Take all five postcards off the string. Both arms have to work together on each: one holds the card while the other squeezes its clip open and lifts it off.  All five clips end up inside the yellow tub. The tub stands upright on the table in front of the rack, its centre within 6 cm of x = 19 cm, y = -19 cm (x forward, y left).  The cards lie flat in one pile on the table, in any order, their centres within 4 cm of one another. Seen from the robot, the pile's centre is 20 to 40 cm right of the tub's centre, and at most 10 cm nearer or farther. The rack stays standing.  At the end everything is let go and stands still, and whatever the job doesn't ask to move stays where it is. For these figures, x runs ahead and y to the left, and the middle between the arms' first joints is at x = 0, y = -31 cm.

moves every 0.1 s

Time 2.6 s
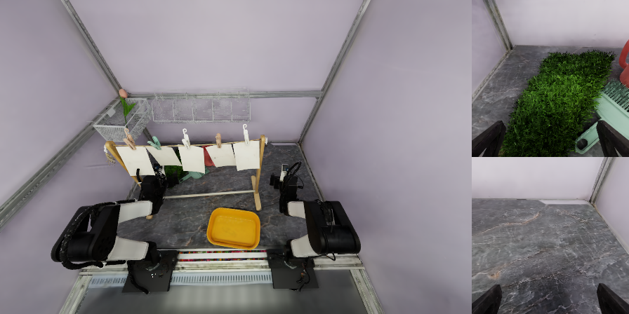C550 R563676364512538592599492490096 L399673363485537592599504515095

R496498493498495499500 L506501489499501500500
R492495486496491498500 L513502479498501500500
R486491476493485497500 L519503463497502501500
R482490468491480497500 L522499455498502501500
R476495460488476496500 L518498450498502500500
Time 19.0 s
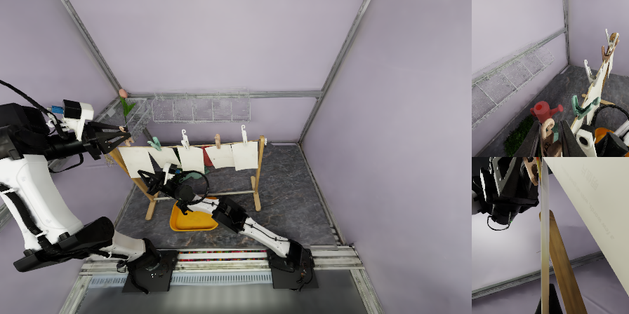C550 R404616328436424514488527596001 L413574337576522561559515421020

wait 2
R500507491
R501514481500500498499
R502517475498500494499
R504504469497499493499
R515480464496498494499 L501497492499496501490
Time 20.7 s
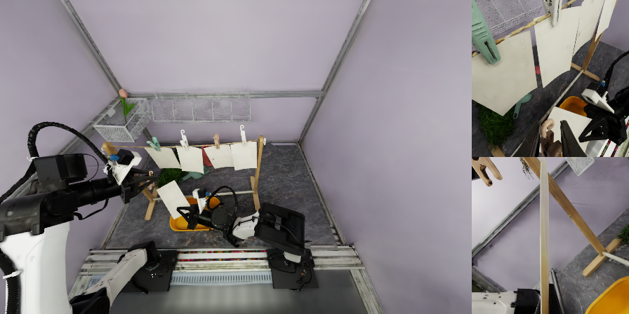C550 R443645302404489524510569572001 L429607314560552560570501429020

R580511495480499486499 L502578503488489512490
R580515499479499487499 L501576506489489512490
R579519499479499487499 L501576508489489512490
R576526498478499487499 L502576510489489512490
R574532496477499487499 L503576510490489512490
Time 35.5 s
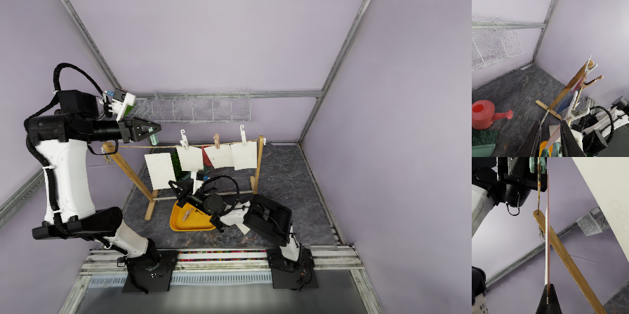C550 R435620319418454535504555583001 L434578346590523538544459420019

R502493499
R502494499
R501496499
R501497500
hold
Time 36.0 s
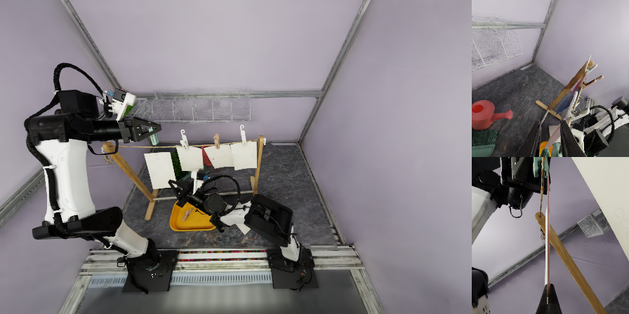C550 R436619319419453535504555583001 L434577346590523537544459420019

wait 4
R499505490499499498500 L501495493501498501490
R499510480498499496500 L502488486502496502490
R503517471494496490500 L506490471503493506490
R506521468490493486500 L510492456504491510490
R521527473486491481500 L513510448504491514490
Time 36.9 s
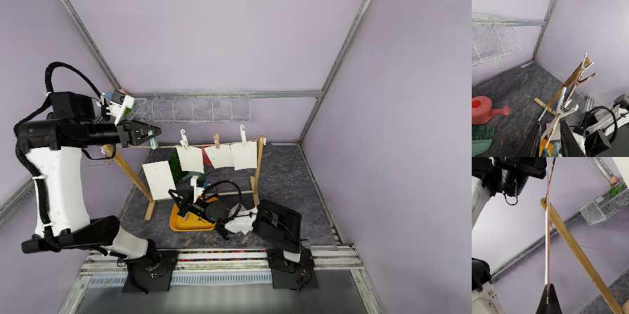C550 R439622309414462533505559581001 L437576338588526540547460421019

R532532477482490478500 L512525450504491517490
R546542481480489476500 L508550462501491518490
R552548483479488475500 L505562475500491520490
R557554489478489475500 L502573484500492521490
R560556494477489475500 L501575488501493521490
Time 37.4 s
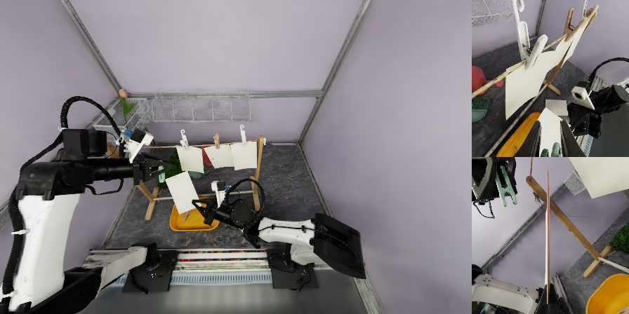C550 R462629303405489529513571569001 L444599319580545539556466424019

R560558495477490477500 L499576492503494521490
R561560495476490478500 L498575494504494520490
R560563494475491479500 L497575499505494519490
R561563494474491480500 L497575502505494518490
R560564492472492481500 L497575506505493518490
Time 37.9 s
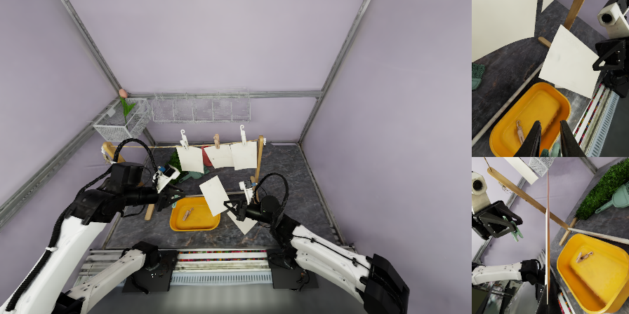C550 R487641307405511529526580555001 L447630311570563534560474424019

R558565489471492483500 L497574509505492517490
R553571484469491485500 L497574513505491516490
R549574479467491488500 L497573517505490515490
R536572474466489491500 L498568522505490515490
R525567471468488494500 L499565525505489514490
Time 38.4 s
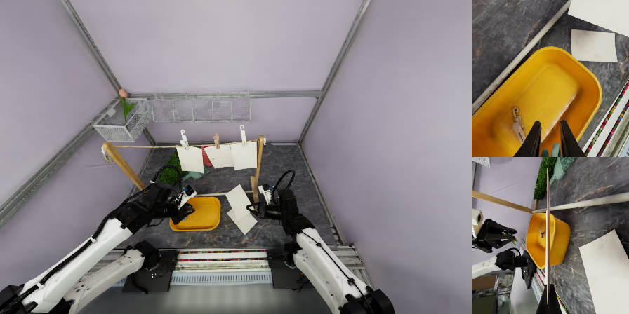C550 R513666311411539524544587523001 L448668308552580529566484426019

R512554471473487497500 L499556527506489512490
R506540475479488500500 L498550526506489511490
R502525482486490502500 L498537525507490509490
R500517487489492503500 L499529525508491507490
R499507492492494503500 L498519521508492506490
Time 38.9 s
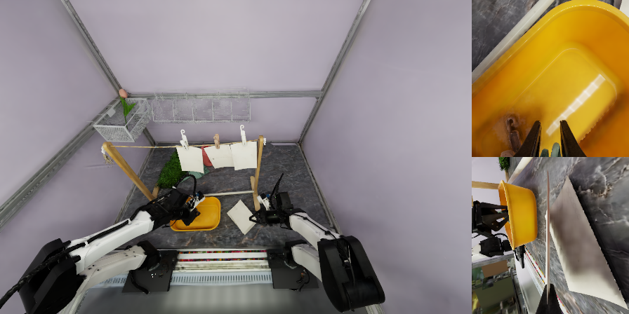C550 R516684304413549503549587504001 L448689312538588529572492431019

R498501496494496504500 L497513517507493505490
R498497499496497504540 L497505514506494503526
R498497499496498505540 L496503511505495502526
R498497498496499505540 L495502508504495502518
R497496498496499505523 L494502506504496502500
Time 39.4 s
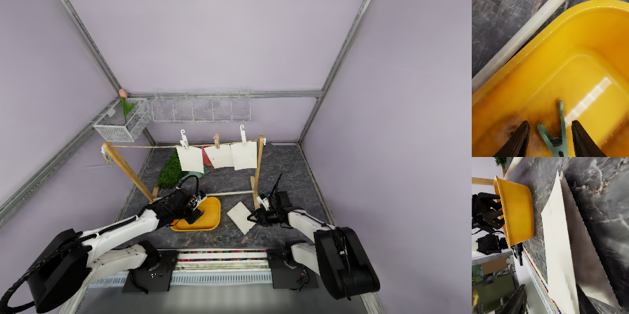C550 R516685304413549501549587505052 L449691315536587533574495433043

R497495498496499505515 L494502504503496503500
R497495498496499505505 L493502503503497503500
R497495497495499504500 L494501503503497503500
R498496498496499504500 L493501504502497502500
R499496499497500503500 L494501503502497502500
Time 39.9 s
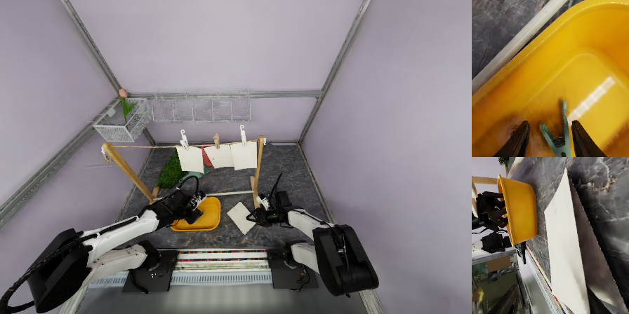C550 R515684304411546499546589503061 L449692315534588534575497434043

R500498499 L496500503
L498499502
L499498502
hold
hold
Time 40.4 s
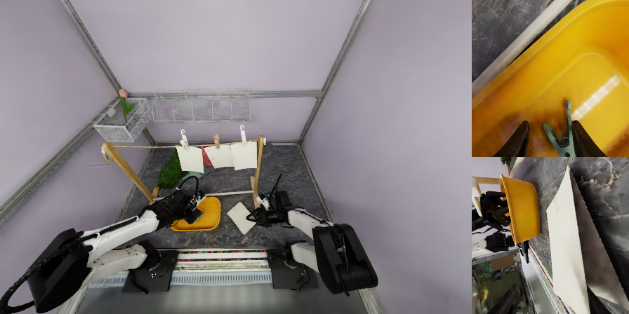C550 R515684303411545499545589502061 L448692316532588536576499435043

hold
hold
hold
hold
R504501501501500498500 L501491497500501498500
R508501501 L501482495501502497500
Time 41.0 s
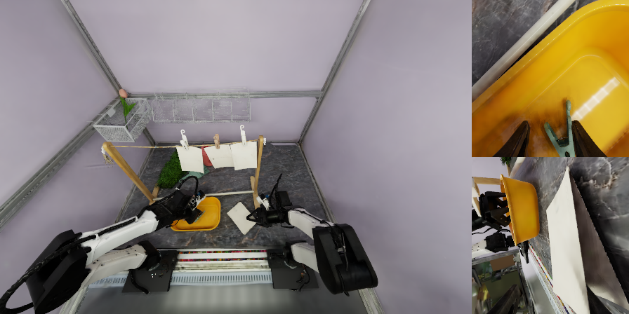C550 R516683304411545499545589502061 L448691316533587537576499435043

R515501501501501497500 L500470493501504496500
R519502498500500497500 L500463491500505496500
R523502495499499497500 L500455490500506496500
R525502492498497497500 L498451489500507496500
R527501489498496497500 L495448488499507497500
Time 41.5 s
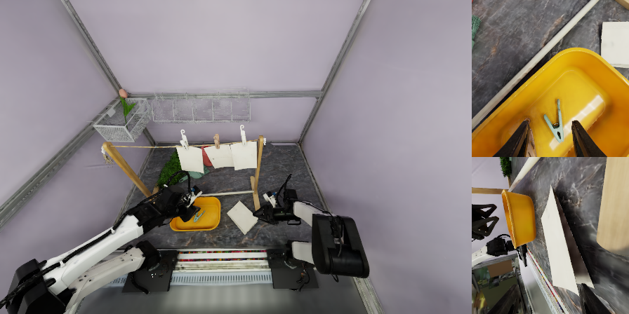C550 R525683308411546505546589501061 L449673315542580542573497432043

R529501485498495497500 L494446488499508497500
R518488485505496495500 L494445488499508497500
R506475486511498494500 L494445487499509497500
R490463489518498495500 L495446488499509496505
R482459495520500496500 L495445489499509496505
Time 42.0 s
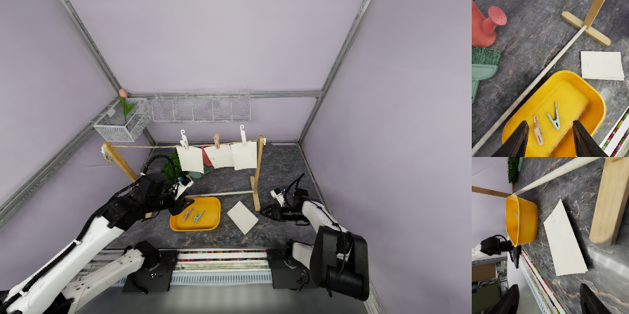C550 R530673308415550516552583520061 L447647315551574544570495428046

R474463497515500501500 L496445490500509495506
R472467501513502504500 L497445492500510495500
R470469505511502508500 L498447493500510495505
R469467509513502510500 L499447494500510494500
R468466513514502511500 L499447495501510493500
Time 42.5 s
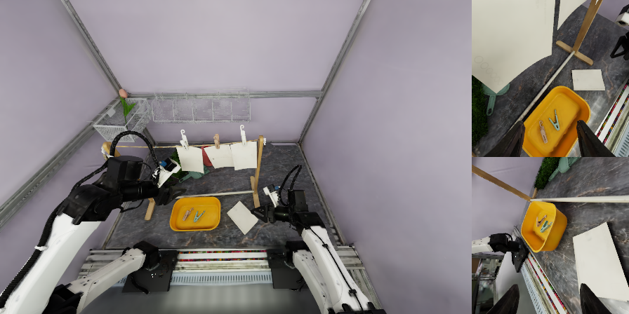C550 R518658306411540522545577544061 L445622317559566546565494425054

R468466516515503511500 L499446496502511492500
R467466518515505512500 L500446497502511491505
R467463520517507514500 L502446498503512491505
R467461521517508516500 L503448500503513489500
R468458522518509518500 L503449502503514488500
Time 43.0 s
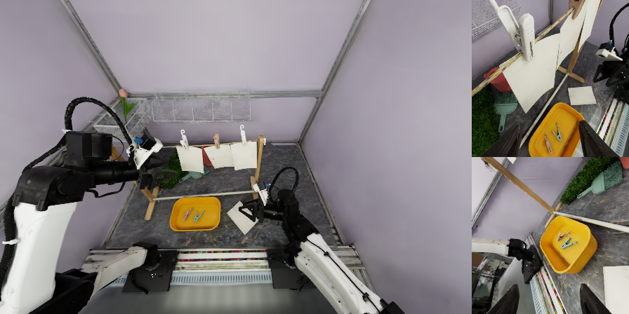C550 R504648307405523522532574560061 L442597321569554548560494420058

R467456522518510519500 L503453506502515486500
R468455520518510521500 L504455509502517485500
R468452519519510522500 L505463513501519482500
R470450520519511524500 L506469517501521481500
R470448519518511525500 L508481516499521481500
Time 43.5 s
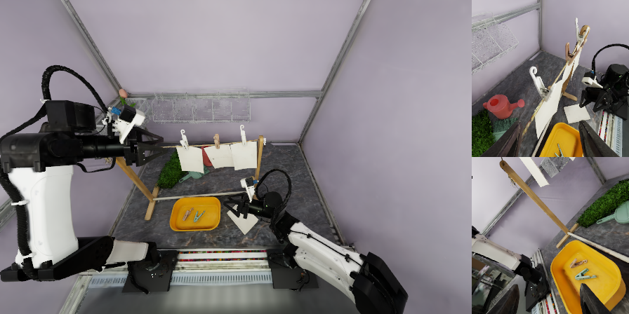C550 R488640310403505525521569570061 L441581331584538540547490412058

R471444518518511527500 L510488516498521481500
R474441518517510528500 L511496512497520483500
R477437518517510529500 L510497510498518484500
R483440517515509528500 L509499507498516486500
R487446514513508527500 L509500505498514487500
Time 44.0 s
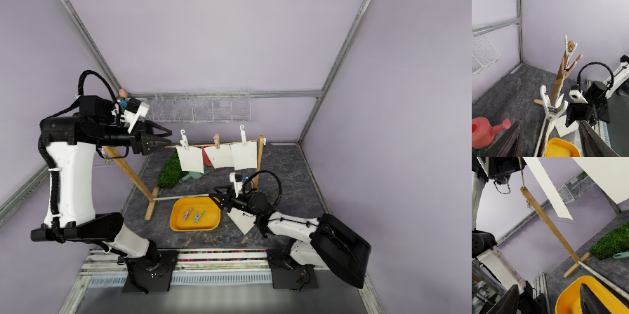C550 R475633315405484528513562578061 L444581338594526523528481406058

R492454511510507523500 L509500503499511489500
R495461508508506520500 L509500501498510490500
R501468505506505516500 L506499501499508492500
R504474503504504513500 L505496499501506494500
R505481501502503510500 L504497499500505495500
